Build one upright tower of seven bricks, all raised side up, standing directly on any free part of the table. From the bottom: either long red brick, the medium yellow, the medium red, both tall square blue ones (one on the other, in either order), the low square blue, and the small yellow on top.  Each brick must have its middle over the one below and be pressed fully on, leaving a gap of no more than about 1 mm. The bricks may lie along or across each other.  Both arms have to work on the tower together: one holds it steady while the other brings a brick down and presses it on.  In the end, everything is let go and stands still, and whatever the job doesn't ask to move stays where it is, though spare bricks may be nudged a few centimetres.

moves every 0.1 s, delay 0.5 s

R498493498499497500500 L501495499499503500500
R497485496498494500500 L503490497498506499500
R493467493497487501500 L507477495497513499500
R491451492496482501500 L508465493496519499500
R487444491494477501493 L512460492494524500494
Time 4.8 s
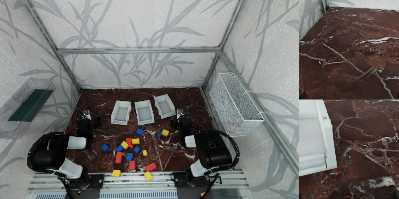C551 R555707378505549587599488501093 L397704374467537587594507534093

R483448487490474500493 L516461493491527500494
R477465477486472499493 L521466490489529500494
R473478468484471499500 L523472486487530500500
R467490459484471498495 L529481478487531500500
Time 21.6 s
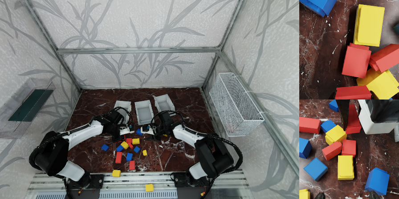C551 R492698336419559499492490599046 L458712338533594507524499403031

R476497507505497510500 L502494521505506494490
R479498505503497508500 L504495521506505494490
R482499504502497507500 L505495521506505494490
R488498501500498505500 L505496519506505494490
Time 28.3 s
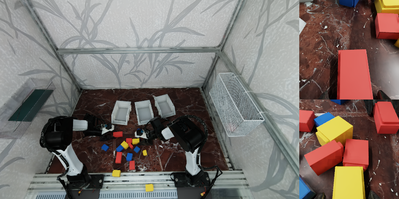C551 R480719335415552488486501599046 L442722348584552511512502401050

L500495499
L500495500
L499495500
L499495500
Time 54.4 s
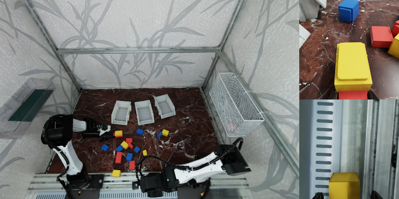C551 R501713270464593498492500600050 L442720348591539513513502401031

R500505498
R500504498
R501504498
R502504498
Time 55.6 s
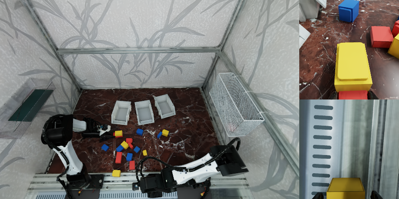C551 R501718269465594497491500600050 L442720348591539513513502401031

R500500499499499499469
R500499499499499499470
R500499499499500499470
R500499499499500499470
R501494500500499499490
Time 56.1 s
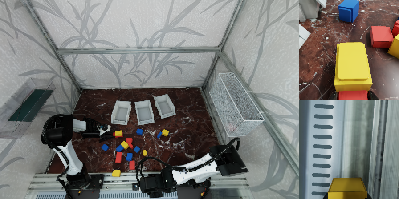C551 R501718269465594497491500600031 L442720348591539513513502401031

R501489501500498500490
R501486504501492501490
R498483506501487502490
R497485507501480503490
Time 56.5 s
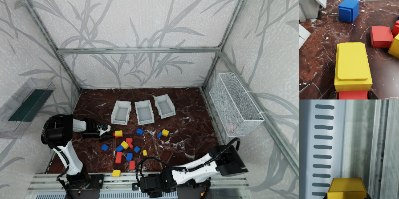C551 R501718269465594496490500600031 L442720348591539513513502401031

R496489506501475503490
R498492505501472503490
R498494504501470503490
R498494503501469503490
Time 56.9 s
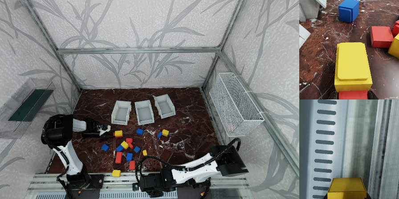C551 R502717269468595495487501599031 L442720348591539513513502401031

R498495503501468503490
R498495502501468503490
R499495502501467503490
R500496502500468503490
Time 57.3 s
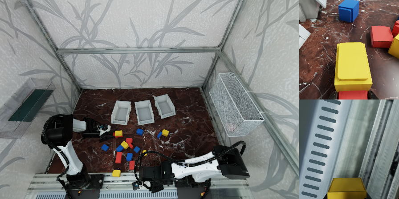C551 R502715273469594488468501595031 L442720348591539513513502401031

R501496503500468503490
R502496503500468503490
R503496503500468502490
R504496502500468502490
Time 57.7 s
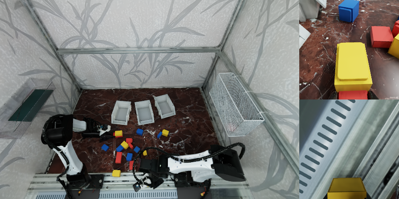C551 R502715275473594481443501582031 L442720348591539513513502401031

R505497502500469501490
R507498502499469500490
R508498503499470500490
R508500501499474499490
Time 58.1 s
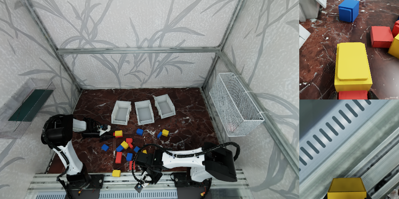C551 R501715278478594474423499563031 L442720348591539513513502401031

R509502500499478499490
R509505497498485499490
R509506497498491498490
R508505496498496498490
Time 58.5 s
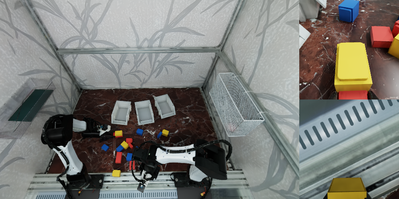C551 R500715281484594469408497539031 L442720348591539513513502401031

R507505496498498498490
R507506496498499498490
R508505496498499497490
R509505495498500497490
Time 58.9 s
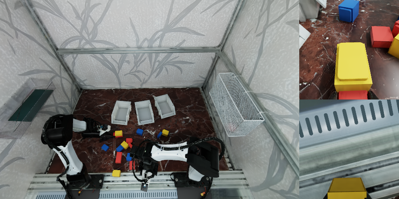C551 R501716282489594467402496520031 L442720348591539513513502401031

R509503495498500497490
R510503495498500497490
R510503495498500496490
R510502495498500496490
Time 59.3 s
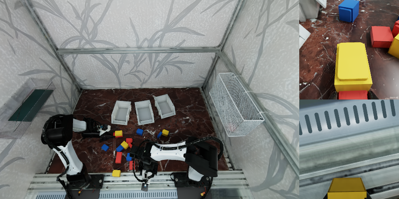C551 R500717282489594467402494517031 L442720348591539513513502401031

R509502496498500497490
R507501496498500497490
R506500497
R503499498
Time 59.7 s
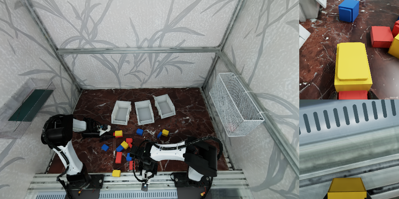C551 R500718282489594467402494517031 L442720348591539513513502401031

hold
hold
hold
hold
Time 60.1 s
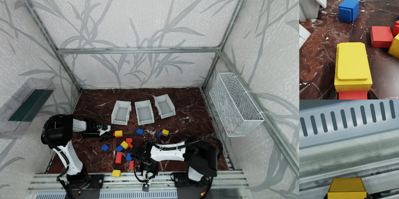C551 R502718282491594466402497517031 L442720348591539513513502401031

hold
R499500501500500500524
R499500501500500500524
R499499500500500500522
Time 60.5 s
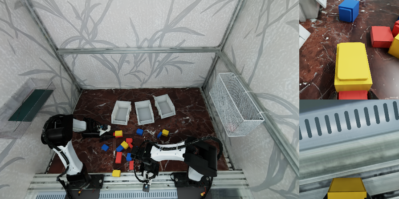C551 R503718281492593465402498517031 L442720348591539513513502401031

R500498500
R500486500
R500474501
R498453501
R497437501
R501435500502499501500
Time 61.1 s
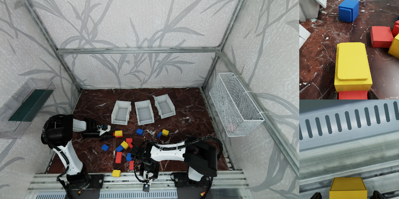C551 R503718281492593465402498517054 L442720348591539513513502401031

R507441498504499498500
R509462499509497494500
R508478501515495493500
R499491509522494493500
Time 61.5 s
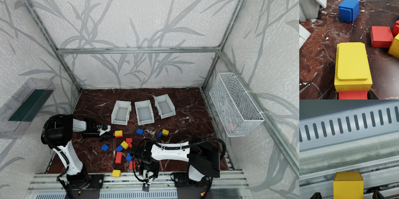C551 R502710281492593465402498517054 L442720348591539513513502401031

R490497517526494494500
R479501525528494496495
R473504529529495497495
R473509530528495499500
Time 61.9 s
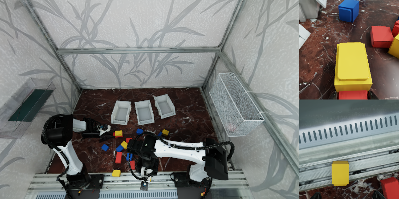C551 R501693281491594469401495515054 L442720348591539513513502401031

R473511529526496500500
R474514526523496502500
R473514524521497504500
R473513522519497505500
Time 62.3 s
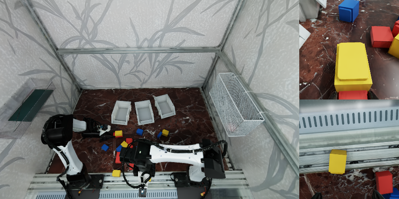C551 R498692283498599487400498504051 L442720348591539513513502401031

R475512520518497505500
R477512518516497504500
R479511517515497504500
R481511515514497503500
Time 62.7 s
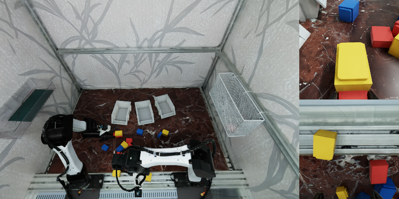C551 R492697288502600507400502498049 L442720348591539513513502401031

R483510515514497503500
R484510514514496503500
R484509514513496503500
R485508514513496502500
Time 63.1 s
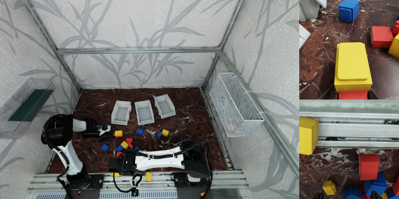C551 R487702292499598519400500495049 L442720348591539513513502401031

R485508514513496502500
R486508513512496502500
R487507512512497502500
R489506510510497502500
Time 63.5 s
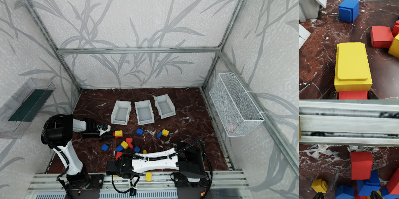C551 R483705294497596527400499493049 L442720348591539513513502401031

R492507509509498502500
R494507508508498502500
R494507508507499501500
R494507507506499501500
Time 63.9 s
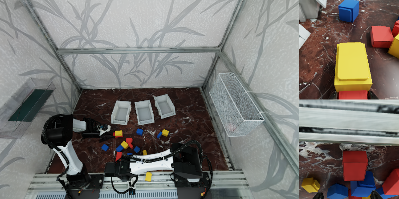C551 R480708296496594533400499490049 L442720348591539513513502401031

R494506506506499501500
R495503506506499502500
R496502506506499501500
R496501506506499501500
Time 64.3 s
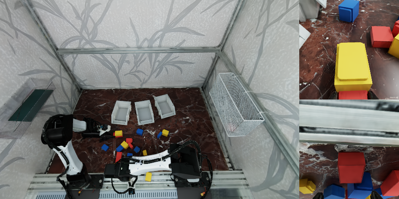C551 R479710297495593536401498489049 L442720348591539513513502401031

R496501506506499501500
R496501506506499501500
R497501505505499501500
R498500504503499500500
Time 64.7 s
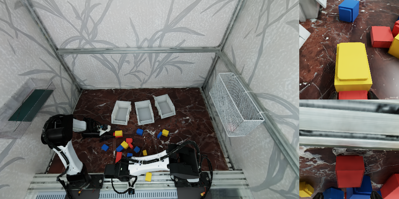C551 R479711297495593536401498489049 L442720348591539513513502401031

R499500503
hold
hold
hold
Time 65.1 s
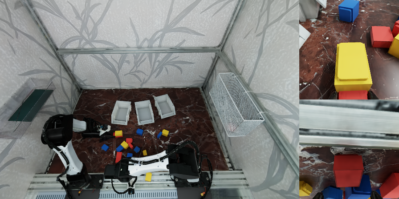C551 R478711298494592539401498489049 L442720348591539513513502401031

hold
R499502501501501500500
R499505502502501499500
R499505503
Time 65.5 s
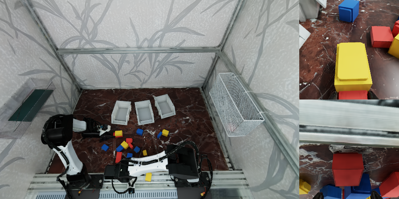C551 R478712298493591541401498488049 L442720348591539513513502401031

R499506502501501500495
R498505501501501501495
R499506501
R501509500
R502510500
R501510500
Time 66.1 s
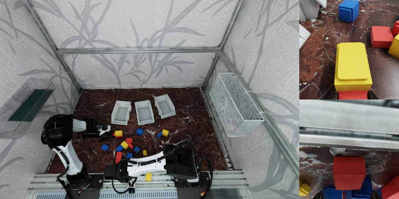C551 R478713299495590542401500488048 L442720348591539513513502401031

R500510500
R500510500
R500509500
R500509500
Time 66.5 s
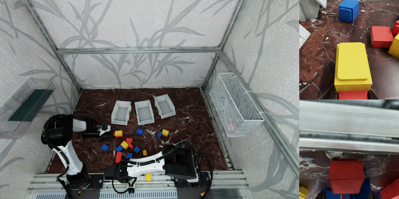C551 R477715299494590543401500488045 L442720348591539513513502401031

R500509500
R501508500
R501506500
R501503500
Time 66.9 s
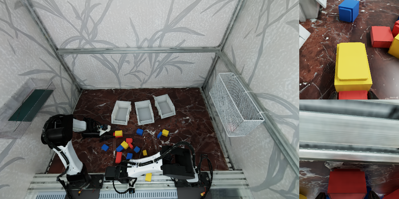C551 R477718299494590543401500488045 L442720348591539513513502401031

R501502500
R502502500
R502502500
R502501500
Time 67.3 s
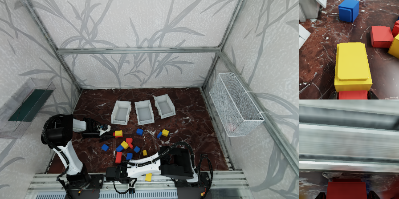C551 R477720299494590543401500488045 L442720348591539513513502401031

hold
hold
R501500500499500500460
R500500500498500501460
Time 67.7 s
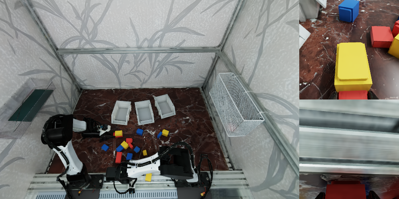C551 R477720299494590543401499488045 L442720348591539513513502401031

R500500499498500501470
R500499499498500501470
R500499498498499501470
hold
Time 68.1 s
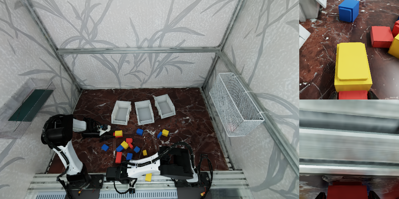C551 R478721299494590543401500488038 L442720348591539513513502401031

R500494497
R501489495499500500490
R510480492496502499490
R519471489493505499490
R530469488489508501490
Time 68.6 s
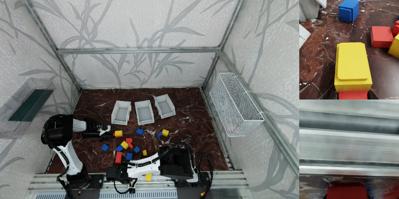C551 R478721299494590543401499488031 L442720348591539513513502401031

R539472489485511501490
R536483492487510499490
R535489497485512498490
R534492499483513499490
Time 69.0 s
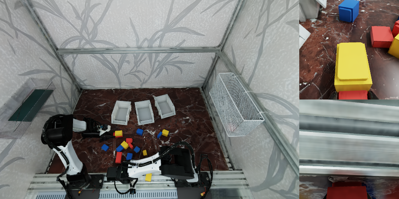C551 R479720298495591541401500489031 L442720348591539513513502401031

R534493504480515501490
R531491507479516502490
R523493509479515504490
R520496509478513504490
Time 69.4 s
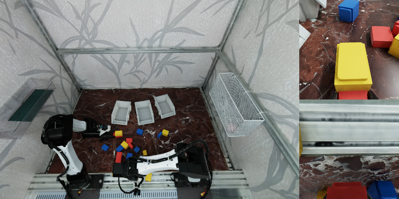C551 R489712295496595530400497497031 L442720348591539513513502401031

R517497509478512505490
R513495510478511507490
R510494509478511509490
R507493509478511510490
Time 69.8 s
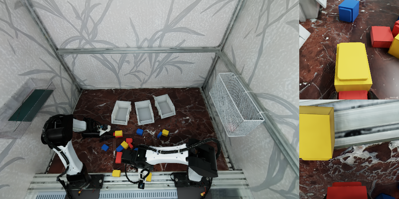C551 R499711299499599513401497515031 L442720348591539513513502401031

R506494508478510510490
R504495507478510511490
R502496506478510512490
R499494506479511513490
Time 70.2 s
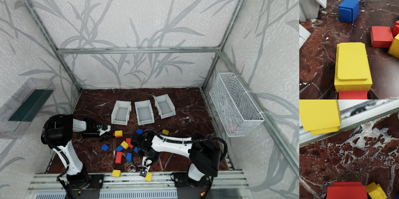C551 R504711305495600493406498533031 L442720348591539513513502401031

R497493505479511514490
R496493505480512515490
R495493504480512517490
R494493504481513518490
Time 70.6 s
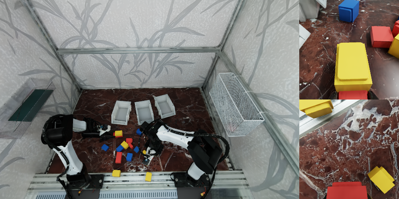C551 R507711311484596477412497548031 L442720348591539513513502401031

R494495502481513518490
R494497501482514519490
R493497501483514520490
R492496502484514521490
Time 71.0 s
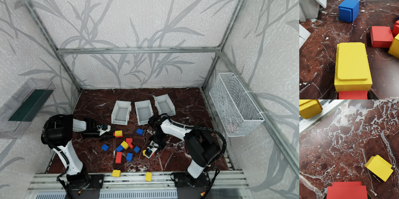C551 R509711315469588464421497561030 L442720348591539513513502401031

R491495503485515522490
R490494503486515523490
R490494503488514523490
R490495504489514522490
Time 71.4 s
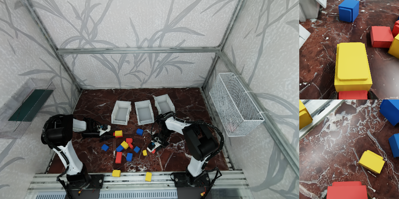C551 R509712317452576457432498573030 L442720348591539513513502401031

R491497504492510518490
R492498505495507514490
R492497505497505510490
R494498504497504508490
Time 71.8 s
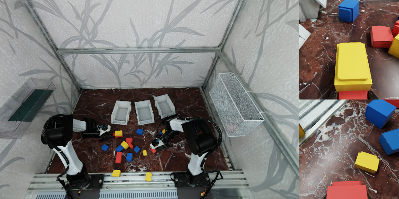C551 R509713317434561456444499583030 L442720348591539513513502401031

R495500503497503506490
R496501503496502505490
R496501502496502504490
R497500502496502503490
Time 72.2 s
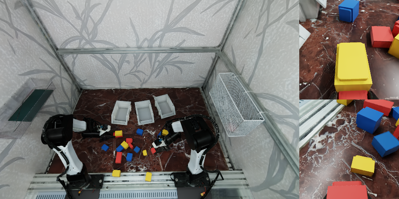C551 R508715317423549459452497587030 L442720348591539513513502401031

R498500502497502502490
R498500502497502502490
R499500501497502502490
R499500501497501501490
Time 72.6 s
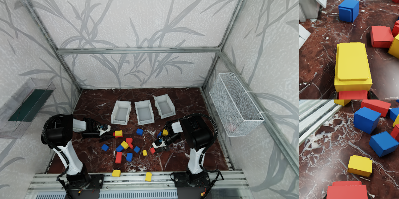C551 R507716317421546460453496588030 L442720348591539513513502401031

R499500501497501501490
R499500501498501500540
R500500501499500500540
R500499501501500498539
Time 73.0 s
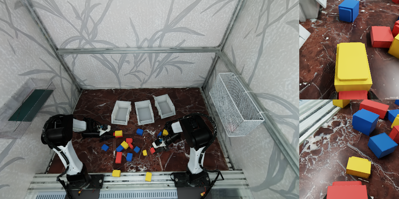C551 R506716318420545460453495588030 L442720348591539513513502401031

R500499500502500497508
R500496500506499492500
R500492500509499487500
R500489499512500482500
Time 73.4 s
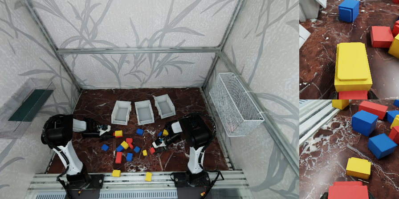C551 R506716318419543460454496589052 L442720348591539513513502401031

R500489498512500478500
R501494497511502474500
R503498499511503473500
R505501501511504472500
